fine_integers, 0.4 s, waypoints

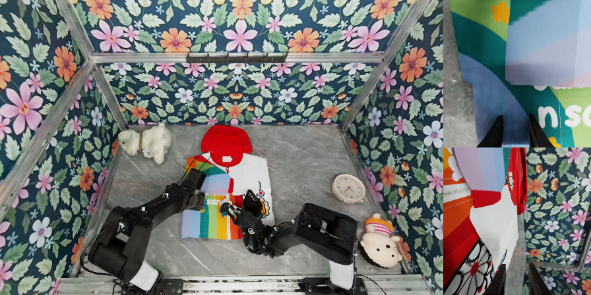R 314 -37 69, 98 -2 -21, 21 -10 97, 27. L 302 184 31, 35 -3 -94, -9 -100 0, 27. Camera -94 77 902, 61 -1 -79, -1 -100 0
31399,-3664,6914,14478,12979,11505,2659,30234,18371,3146,30712,-1445,5605,2678

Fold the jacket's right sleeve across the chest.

30741,-3382,8007,14529,12879,11883,2702,30338,18494,3187,30819,-1416,5715,0
